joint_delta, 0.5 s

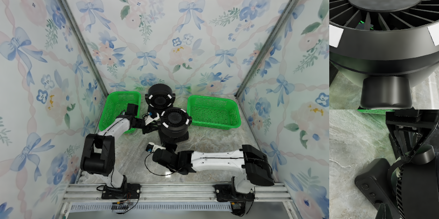R joints 78 99 67 -19 47 -18, 212 76 166, 80 26 -54, 60 -33 73, 0. L joints -8 93 59 -28 54 57, 332 120 158, 16 -85 -51, -98 -19 0, 35. Camera -114 76 882, 63 0 -78, 0 -100 0

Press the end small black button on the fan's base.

R488557392706523374500 L500500500500500500465
